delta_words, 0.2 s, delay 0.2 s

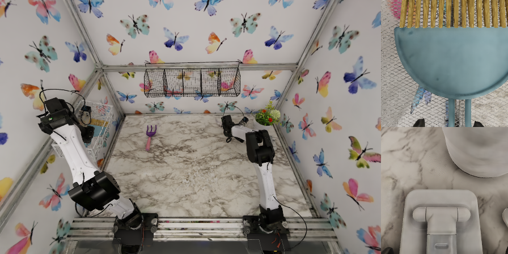R 336 861 679, 66 60 45, 58 -3 -81, 90. L -475 558 428, -30 85 43, 95 32 1, 39. Camera 881, -1 76 65, 100 2 0

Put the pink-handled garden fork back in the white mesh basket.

R left 9 up 19 near 2 tipaway 1 ccw 1 tipleft 1 open 1 L right 34 up 49 near 2 tipaway 4 cw 1 tipright 3 open 1
